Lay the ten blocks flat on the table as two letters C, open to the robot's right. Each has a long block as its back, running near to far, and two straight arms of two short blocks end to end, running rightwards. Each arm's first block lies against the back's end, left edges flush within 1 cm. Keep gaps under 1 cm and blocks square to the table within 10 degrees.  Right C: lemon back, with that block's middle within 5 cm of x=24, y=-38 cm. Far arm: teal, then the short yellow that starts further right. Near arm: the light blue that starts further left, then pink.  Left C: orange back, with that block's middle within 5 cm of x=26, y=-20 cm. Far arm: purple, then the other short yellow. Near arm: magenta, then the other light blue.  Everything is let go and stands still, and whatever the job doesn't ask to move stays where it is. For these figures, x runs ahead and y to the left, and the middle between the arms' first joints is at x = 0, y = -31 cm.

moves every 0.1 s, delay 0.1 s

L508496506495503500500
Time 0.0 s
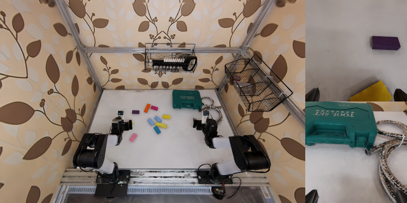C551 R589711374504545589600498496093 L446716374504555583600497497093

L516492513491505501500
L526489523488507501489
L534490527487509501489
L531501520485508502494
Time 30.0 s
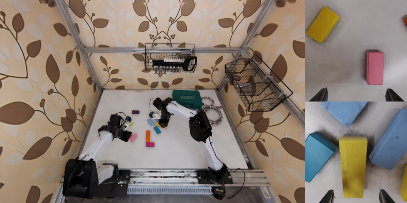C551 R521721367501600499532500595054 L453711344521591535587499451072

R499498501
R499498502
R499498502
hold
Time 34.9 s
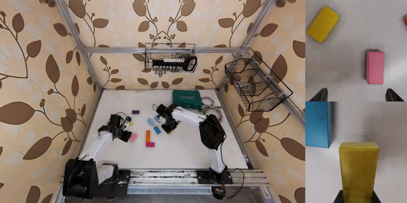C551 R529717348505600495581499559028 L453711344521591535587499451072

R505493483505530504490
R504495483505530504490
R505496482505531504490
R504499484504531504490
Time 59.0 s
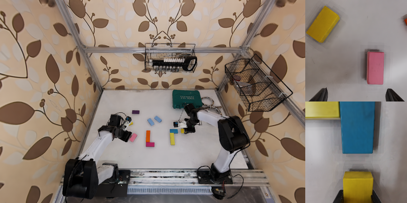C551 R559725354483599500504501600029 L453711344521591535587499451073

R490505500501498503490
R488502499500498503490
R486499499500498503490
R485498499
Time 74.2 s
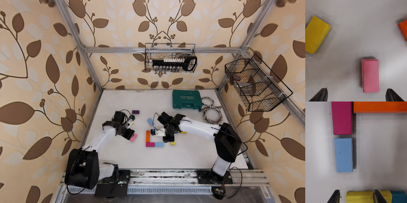C551 R521712335480598501505500600039 L459712347521593530583499444073

R539489514500497499500 L526504522493509506500
R532491510 L518504516494506505500
R533495508499497499500 L517504514494505506505
R535498507498496499500 L518505514494506507505
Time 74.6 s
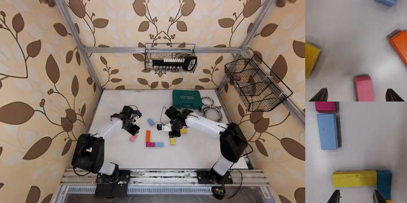C551 R531708342480598503506499600039 L466712354520595523578499437075

R541498510498496499500 L525506519493508507500
R535498508499496499500 L519506514494506506500
R533498507499495499500 L517507513493506507500
R533498507499495500500 L518507513493507508500
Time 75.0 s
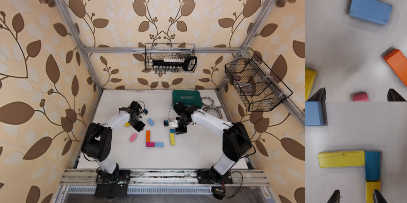C551 R541708347480598502507499600039 L474713360517597518573500431077

R539499510499495500500 L524509518492508509500
R533498508499497500500 L518509511493507507500
R531498508499496500500 L516510510492507508505
R531498509499495500500 L517510510492508509505
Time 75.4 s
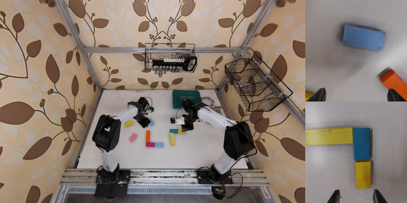C551 R553708352481598502506500600039 L483715367513598512567500426079

R536497514499495500500 L523510516492510510500
R529498512499496500500 L517511509493509509500
R528503511498495500500 L511512504492508509500
R530507510497495500500 L507513502492508510500
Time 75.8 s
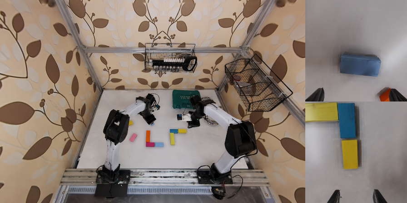C551 R564706358480598504506497600039 L492716374509599508561500421081

R535507513496496500500 L510514506491509511500
R530506510497497499500 L507514502492508509500
R528506510497496500500 L500511495493506508500
R527508508497495500500 L492508489494503506500
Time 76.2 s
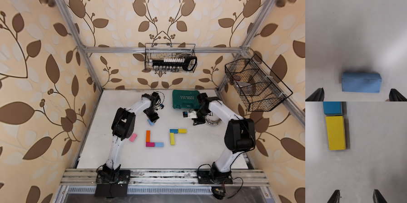C551 R574707364480598504506497600039 L497719378505600504555501417081

R529509510496495500500 L492506491495502505500
R529510509496496500500 L494506494496502504500
R518507503496496500500 L495505495497501504500
R512508500496496500500 L496505496497501503500
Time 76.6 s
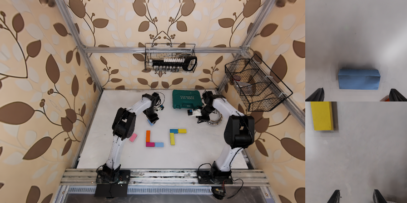C551 R584708369481598504505497600039 L495719377502600502554500416081

R510508499496497500500 L498505497
R511510500496498501500 L499503498
R511510499496498501500
R510509498496498501500
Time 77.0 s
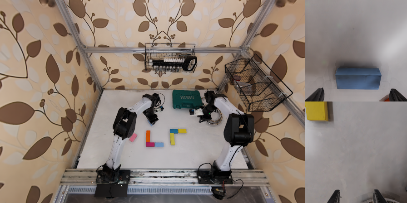C551 R586709371481598503503498600039 L495720376500600499554499416081

R507508498496498500500
R506508499497498501500
R507508498496499501500
R507508498496499501500
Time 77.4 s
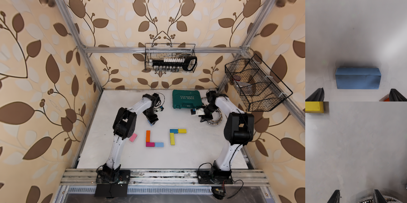C551 R589711372481598503503498600039 L495720376500600499554499416081

R504507497496499501500
R501506495496499501500
R500505494496499501500
R500505494496499501500
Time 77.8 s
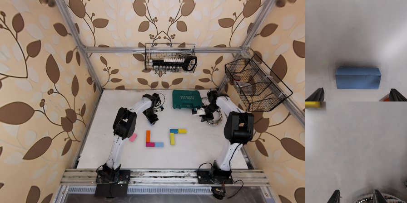C551 R590711373481598503503497600039 L495720376500600499554499416081

R500505494496499501500
R500505494496499501500
R500505494497499500500
R499503495
R499502497
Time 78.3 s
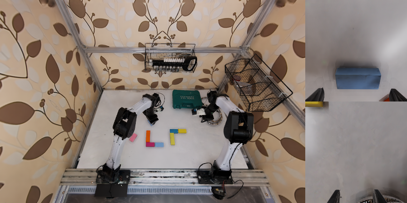C551 R591712372480598501502500600040 L495720376500600499554499416081

R499502497
R500501498
R500501498
R500501498
R500502498
R500501498
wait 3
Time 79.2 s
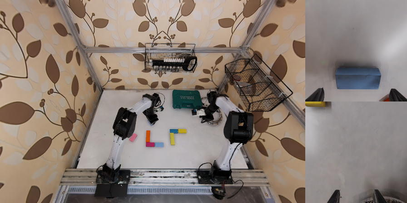C551 R590713371480598500502501600040 L495720376500600499554499416081

hold
L500505500
L500509500
L500513499
L499515497
L498518495
L498518495
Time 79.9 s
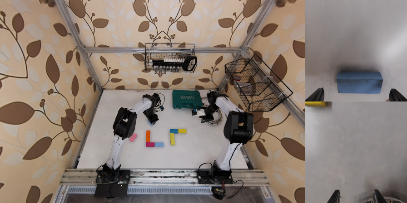C551 R590713371480598499502501600040 L495721376501600501554500416081

L498519495
L498518495
L497516494
L497513495
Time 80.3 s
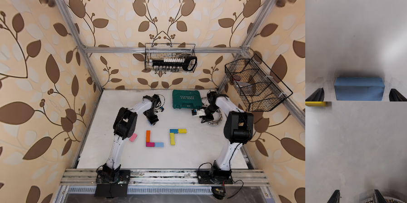C551 R591713371480598499502501600040 L496724377501600501554500416081

L497511494
L496510494497500502500
L496510494497500502500
L496509494
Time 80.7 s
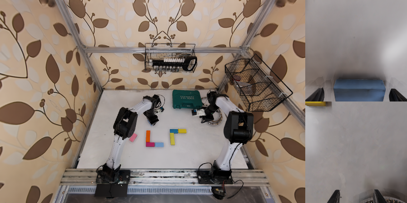C551 R591713371480598499502501600040 L496725376501600501554500416081

L498506496
L499502498
hold
hold
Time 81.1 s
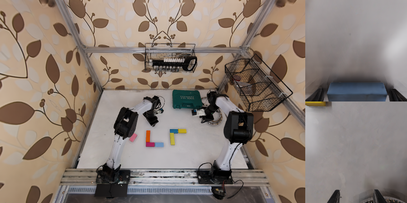C551 R591713371480598499502501600040 L495727375500600499554499416081

hold
L500499500501500499460
L500499500501500499460
L500499500501500500460
L500498500500500500460
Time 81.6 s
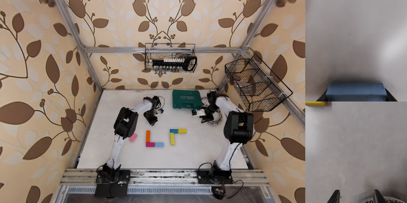C551 R591713371480598499502501600040 L495727375500600499554499416060

L500499500500500500460
L500498500500500500460
L500487500
L500476500
L502464500501497499490
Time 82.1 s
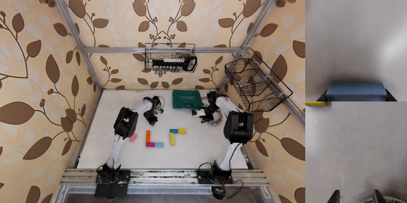C551 R591713371480598500502501600040 L495727375499600498554499416060

L503453501502494499490
L511455491502487499490
L518458480502481499490
L525466469502479499490
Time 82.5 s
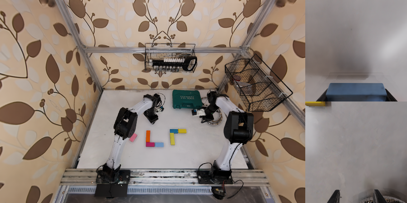C551 R591712371480598500502501600040 L496720374499600498559499419060

L528473465502478499490
L524480466501479499490
L523485468500478499490
L523486469501478499490
